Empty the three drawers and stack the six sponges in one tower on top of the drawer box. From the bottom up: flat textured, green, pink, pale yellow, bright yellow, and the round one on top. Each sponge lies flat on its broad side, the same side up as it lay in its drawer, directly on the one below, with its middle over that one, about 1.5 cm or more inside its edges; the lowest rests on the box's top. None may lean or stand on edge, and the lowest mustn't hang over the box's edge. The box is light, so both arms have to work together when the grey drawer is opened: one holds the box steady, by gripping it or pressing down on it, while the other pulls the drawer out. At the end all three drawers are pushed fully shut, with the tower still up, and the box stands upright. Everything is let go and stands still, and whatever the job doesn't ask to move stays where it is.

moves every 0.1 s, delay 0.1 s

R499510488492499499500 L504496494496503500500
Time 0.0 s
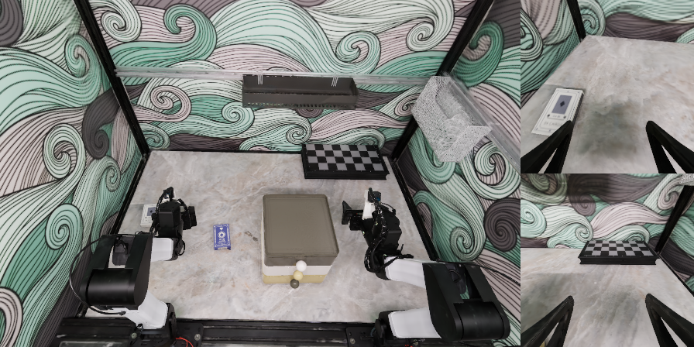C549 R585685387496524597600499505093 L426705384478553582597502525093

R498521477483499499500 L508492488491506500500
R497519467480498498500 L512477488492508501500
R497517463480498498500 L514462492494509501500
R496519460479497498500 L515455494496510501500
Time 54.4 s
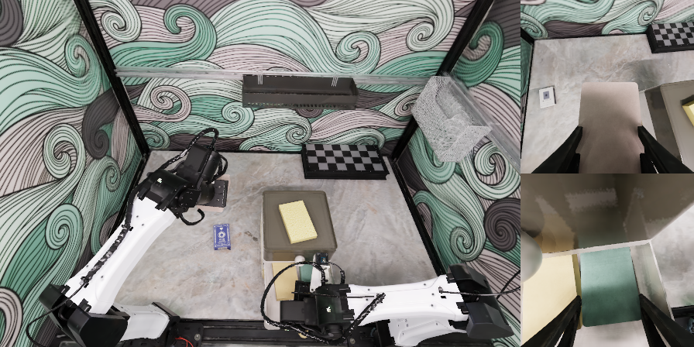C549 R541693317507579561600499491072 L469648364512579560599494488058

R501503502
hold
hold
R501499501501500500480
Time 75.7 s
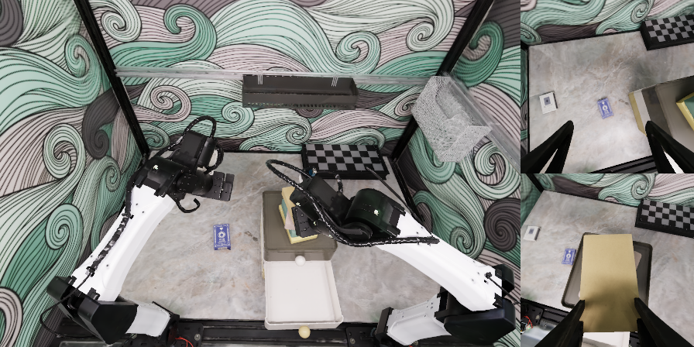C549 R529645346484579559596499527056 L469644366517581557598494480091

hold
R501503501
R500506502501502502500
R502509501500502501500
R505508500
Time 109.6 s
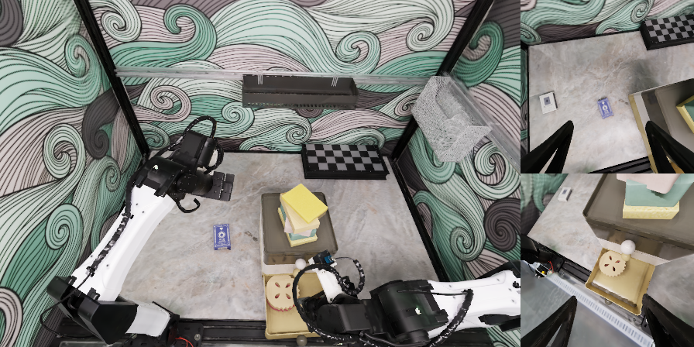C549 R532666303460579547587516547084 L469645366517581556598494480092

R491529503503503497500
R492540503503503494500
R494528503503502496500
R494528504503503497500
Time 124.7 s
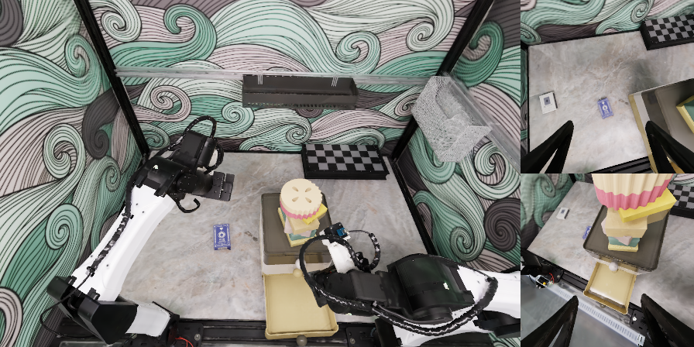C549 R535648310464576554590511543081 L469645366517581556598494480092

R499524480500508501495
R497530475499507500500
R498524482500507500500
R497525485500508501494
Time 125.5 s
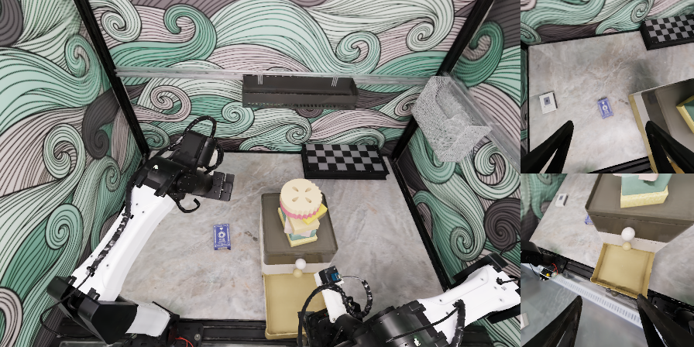C549 R532664293463577551591519537070 L469645366517581556598494480092

R493530484499505503500
R494536481499503502500
R494530485500503502500
R495531487500503502500
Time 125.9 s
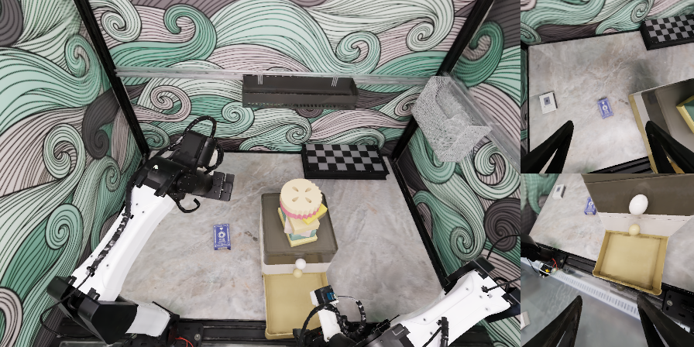C549 R530674287462578550591523534070 L469645366517581556598494480092

R496534488500502502500
R497540487500501500500
R497531491
R499532494501502499500
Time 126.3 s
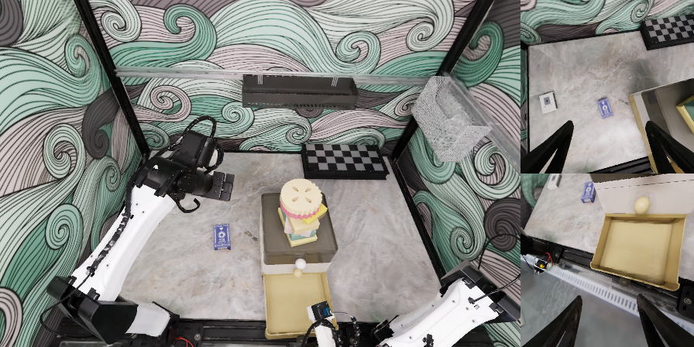C549 R529685282461578548591525533070 L469645366517581556598494480092

R503536496502502497500
R508545497503502494500
R507534498503501494500
R508534501504504490500
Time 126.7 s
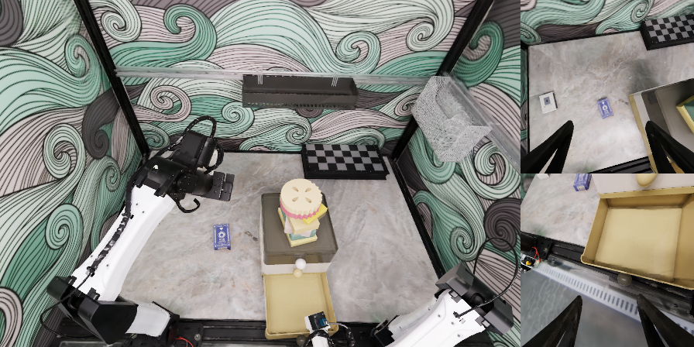C549 R529695280462578549591524532070 L469645366517581556598494480092

R510536504506506485500
R512536506507506483500
R511531509507505483500
R508524511507504485500
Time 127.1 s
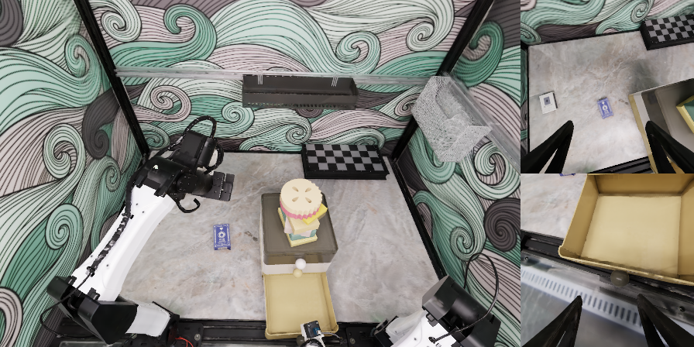C549 R530706280471579554594514530070 L469645366517581556598494480092

R503516521507502488500
R499509528507500492500
R495499535511499497500
R495495540517497501500
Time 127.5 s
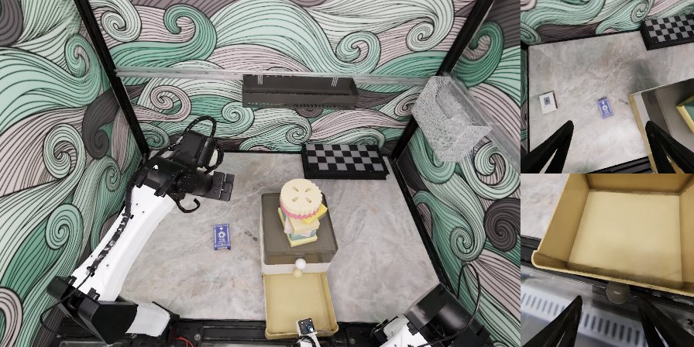C549 R530712285480579558596506526070 L469645366517581556598494480092

R491490545522496503500
R489488550526497505500
R490487544524497504500
R491487545524498504500
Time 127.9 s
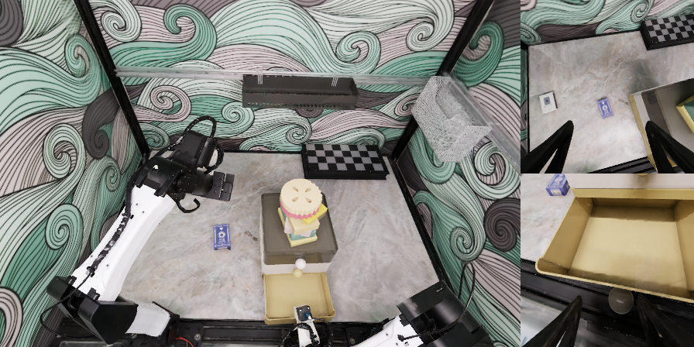C549 R528712297476568569596507527070 L469645366517581556598494480092

R492488547524498503500
R494489540521499501500
R494489537520499501500
R493488535519499501500
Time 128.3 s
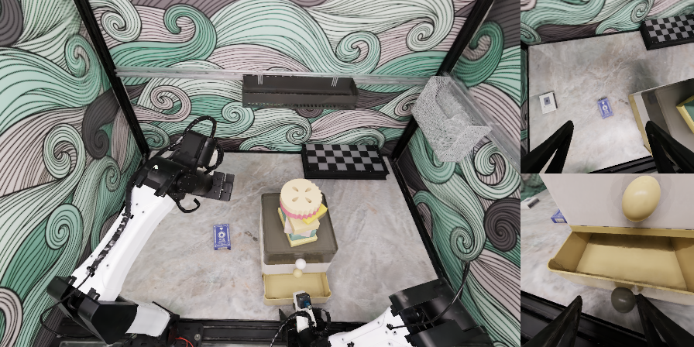C549 R526711309473554580596507528070 L469645366517581556598494480092

R498492537518500500500
R500493535516500498500
R500495529511500497500
R499496525507499496500
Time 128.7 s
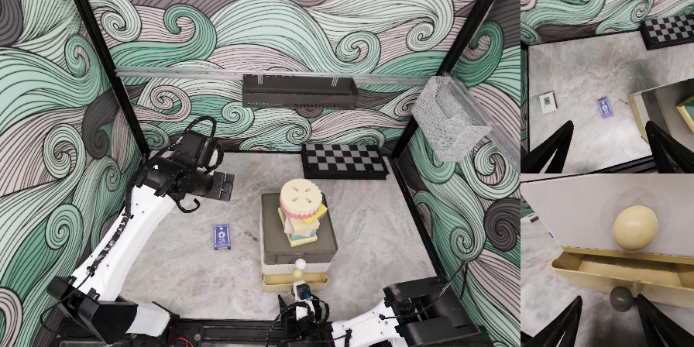C549 R526711319472543586596506528070 L469645366517581556598494480092

R504498523505501495500
R509500522503503494500
R507501515502502495500
R505501508501501495500
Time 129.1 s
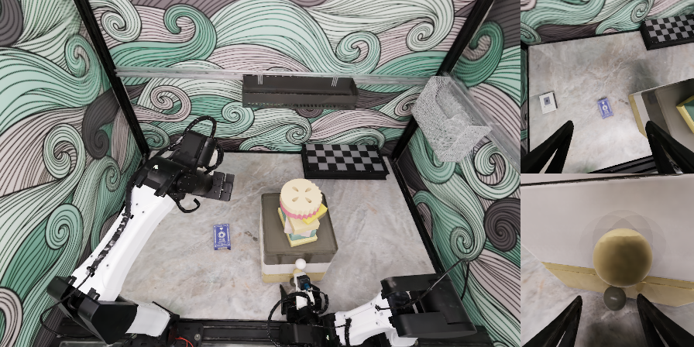C549 R528711326475540588597503526070 L469645366517581556598494480092

R503502504501499496500
R503502503500500496500
R516502495501503494500
R529502487501507492500
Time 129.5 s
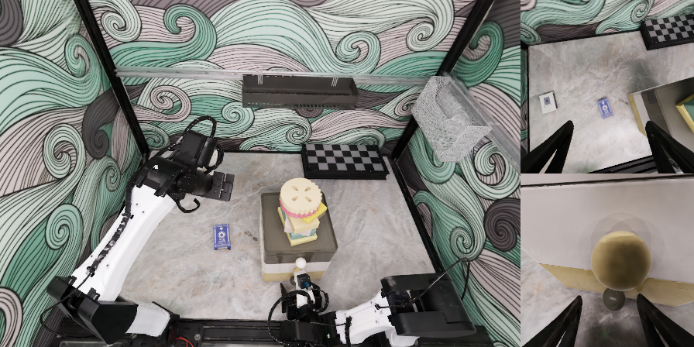C549 R528711327475540588596502526070 L469645366517581556598494480092

R527501487502507492500
R518492483503504494500
R513485481504503494500
R508473479504501495500
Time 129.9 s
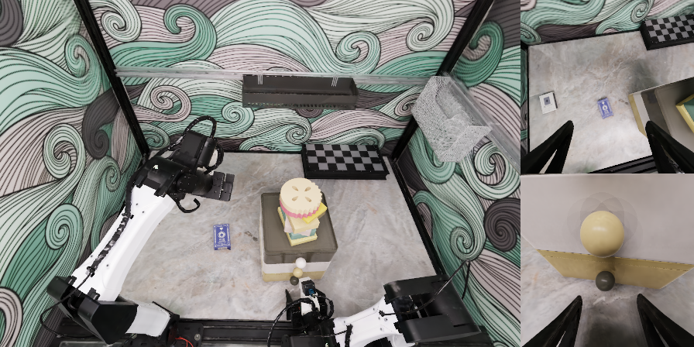C549 R532711321479542588597500523070 L469645366517581556598494480092

R505463479504500495500
R505453482504500496500
R502445482503500498500
R505458490504500497500
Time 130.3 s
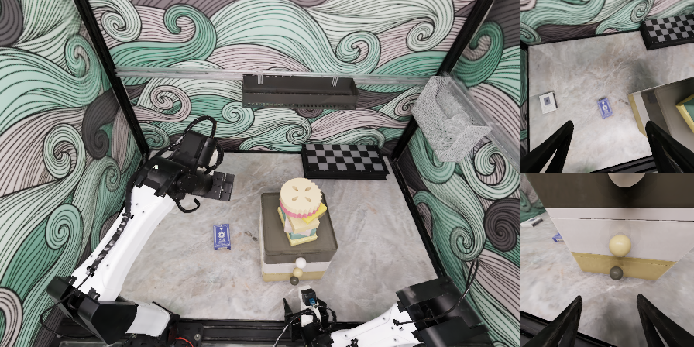C549 R528700312475542587597503526070 L469645366517581556598494480092

R510476498504501495500
R515491505505502492500
R511495504505501493500
R508495504504501494500
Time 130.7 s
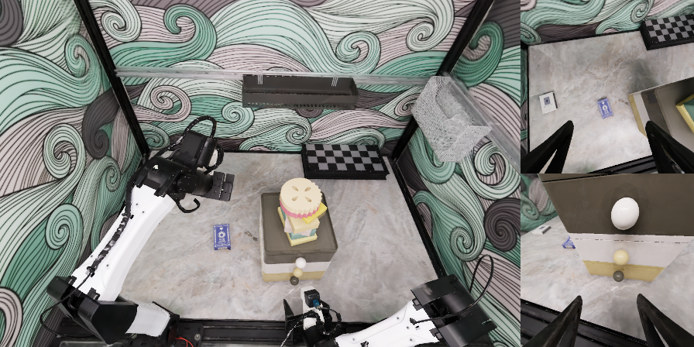C549 R529693310475542587597505525070 L469645366517581556598494480092

R506495503504500495500
R504496502503500495500
R502496501503500497500
R500497501
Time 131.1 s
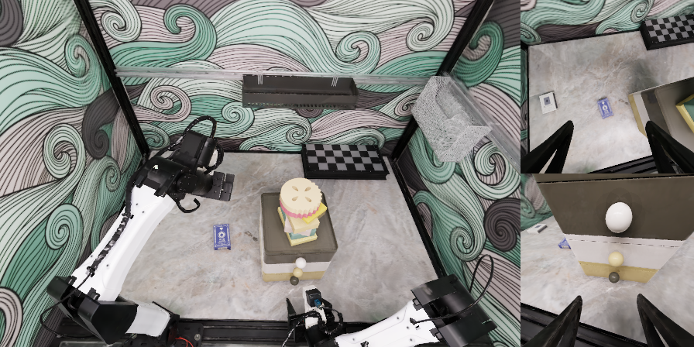C549 R530693311477541588597501524070 L469645366517581556598494480092

hold
hold
hold
hold
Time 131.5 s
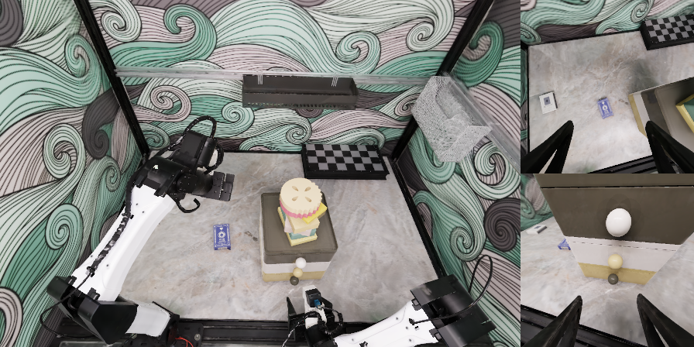C549 R530692311478540589597499524070 L469645366517581556598494480092

hold
hold
hold
hold
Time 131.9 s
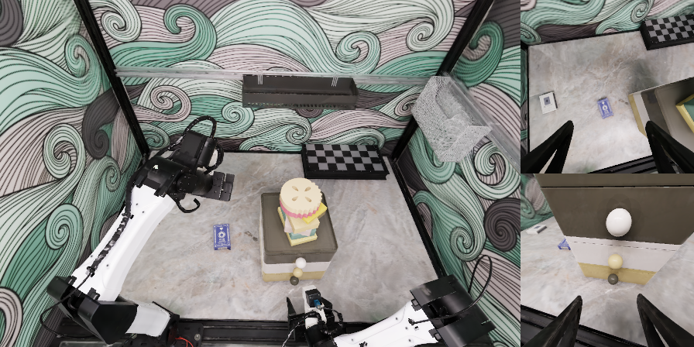C549 R530692311478540589597499524070 L469645366517581556598494480092

hold
hold
hold
hold
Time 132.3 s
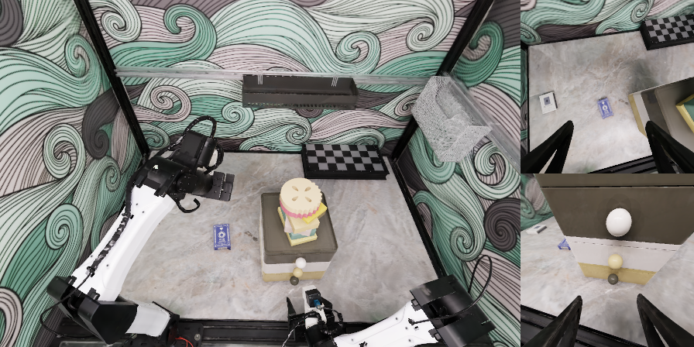C549 R530692311478540589597499524070 L469645366517581556598494480092

hold
hold
hold
hold
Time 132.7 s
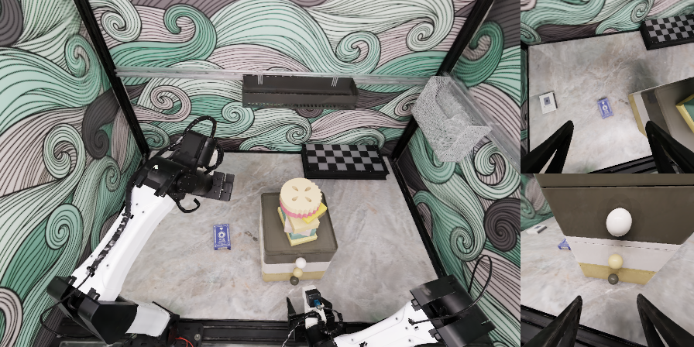C549 R530692311478540589597499524070 L469645366517581556598494480092

done
